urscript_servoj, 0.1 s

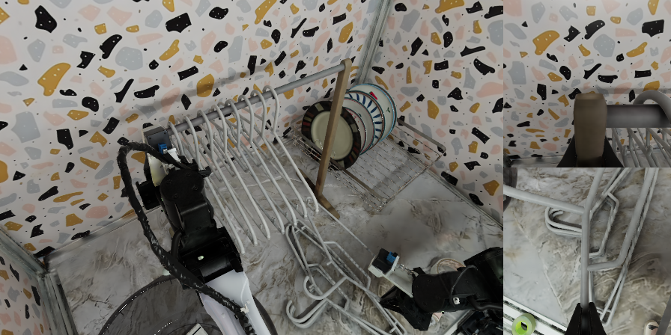R joints 66 77 58 -46 14 45, 165 -36 147, 42 28 -86, 33 -93 -14, 6. L joints -7 105 99 4 -3 0, 568 250 416, 100 -7 -1, -7 -100 -1, 17. Camera 134 338 870, 52 -37 -77, -56 -83 1
servoj([1.1556, 1.3366, 1.0135, -0.7950, 0.2501, 0.7898]) # right
rq_move(239) # right
servoj([-0.1275, 1.8277, 1.7216, 0.0737, -0.0445, 0.0071]) # left
rq_move(209) # left

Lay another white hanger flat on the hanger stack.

servoj([1.1926, 1.5148, 0.9248, -0.6171, 0.3252, 0.7005]) # right
rq_move(255) # right
rq_move(255) # left
